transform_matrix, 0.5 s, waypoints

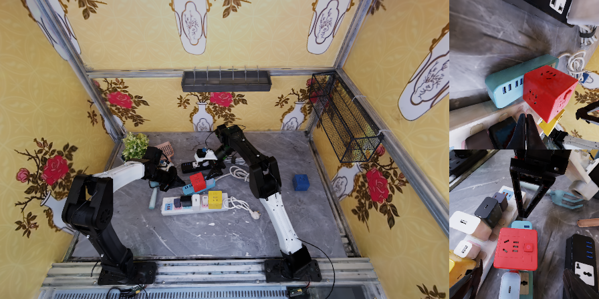R 386 33 125, -34 71 -62, 90 43 0, 87. L 341 134 86, 11 -66 -74, 33 -68 65, 0. Camera -134 -62 882, 65 0 -76, -1 -100 -1
right matrix: -0.262 0.905 -0.336 0.386 0.557 0.426 0.713 0.033 0.788 -0.001 -0.616 0.125; gripper: 0.087
left matrix: 0.936 0.334 0.111 0.341 0.321 -0.680 -0.659 0.134 -0.145 0.653 -0.744 0.086; gripper: 0.000

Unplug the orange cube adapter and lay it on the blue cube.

right matrix: -0.249 0.905 -0.344 0.383 0.563 0.425 0.709 0.032 0.788 -0.017 -0.615 0.124; gripper: 0.088
left matrix: 0.937 0.332 0.112 0.341 0.320 -0.680 -0.659 0.134 -0.143 0.653 -0.744 0.086
